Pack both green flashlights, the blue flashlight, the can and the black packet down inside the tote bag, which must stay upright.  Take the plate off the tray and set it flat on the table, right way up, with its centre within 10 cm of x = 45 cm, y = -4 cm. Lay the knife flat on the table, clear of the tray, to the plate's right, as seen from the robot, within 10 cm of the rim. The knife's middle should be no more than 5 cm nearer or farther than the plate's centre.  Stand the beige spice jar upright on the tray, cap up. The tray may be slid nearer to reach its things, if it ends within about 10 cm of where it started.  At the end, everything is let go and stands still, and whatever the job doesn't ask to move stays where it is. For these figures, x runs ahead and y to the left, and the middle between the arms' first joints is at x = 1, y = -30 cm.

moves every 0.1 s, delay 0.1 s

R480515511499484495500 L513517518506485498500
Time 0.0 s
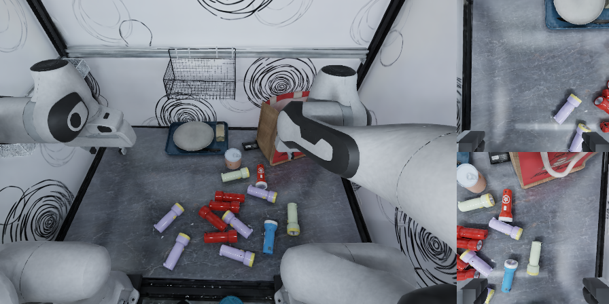C551 R558643359501600498600499501078e558555246 L409639362501600501600499497078e405556246

R459531523498468490500 L527534536511471495500
R445546537497454485500 L537552550514462493495
R438557546495447483500 L541565556513460493495
R443562556493444483500 L538571559510463492495
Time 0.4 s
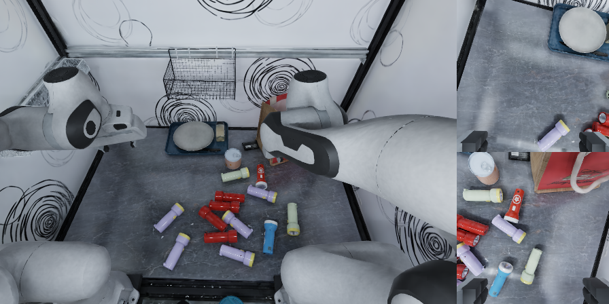C551 R548649364511599501595489530078e558553255 L416645372504599516597493521072e407553254

R450563564492443483500 L535572562509465492500
R458563572491443484500 L532573565508470491490
R462563577490443484500 L528569566507475491495
R474548559492460489500 L522554553504483492500
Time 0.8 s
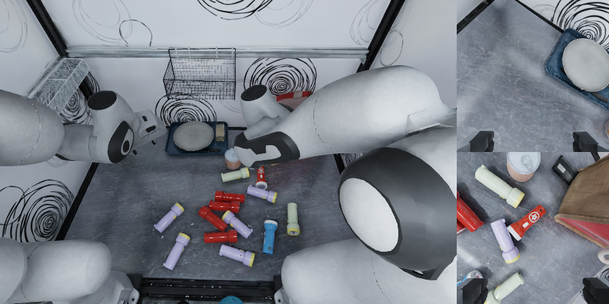C551 R534664380528596508559476577078e553550283 L426663388502595530584482551060e411549280

R477548561492461489500 L520551553503486492496
R486532543495473493500 L515538541502491494492
R484535552495466490500 L517545548504490494500
R483541562494459488500 L519555556505490493485
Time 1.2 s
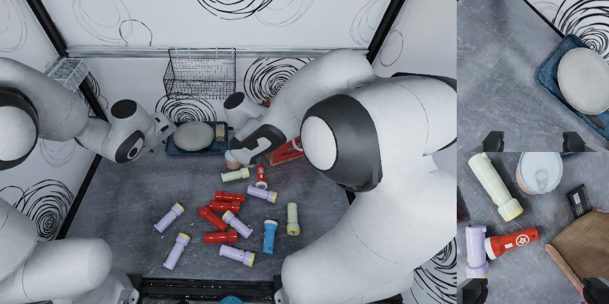C551 R529677396535593513524478594078e550555306 L431676401504594534576475560049e409554306

R480550574493450486500 L522566564505490493480
R479558580492448485500 L524574568504491494491
R480562582492448485500 L524577569504492495510
R484554569493458488500 L520565559504494496500
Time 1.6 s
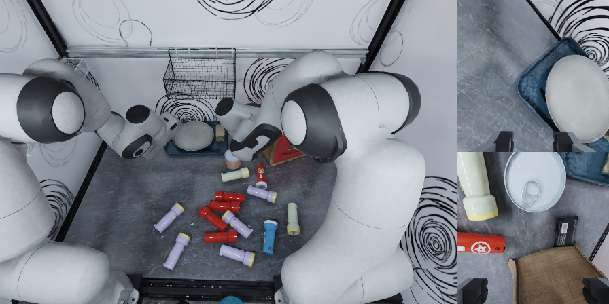C551 R524687414539589526475483595078e547565323 L436691416507592539567467566032e412565326

R486544556495467490500 L515552549504495497500
R490527537497479494500 L508533533503496498500
R493514523499488496500 L504518521503497499500
R496505512500493498500 L502507512
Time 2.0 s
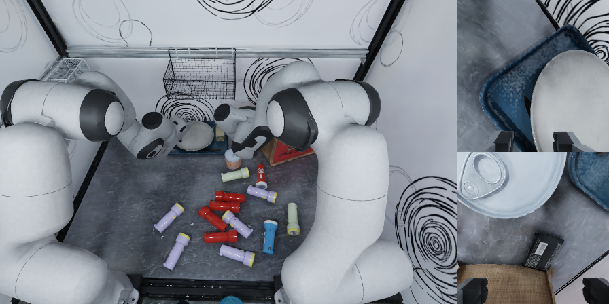C551 R521700428537587533446492584078e545576336 L441705428508591542564463568032e419578340

R498501507500496499500 L501503507
R499501504500497499500 L501502504
R500502503 L501503503
R500503502 L501503502
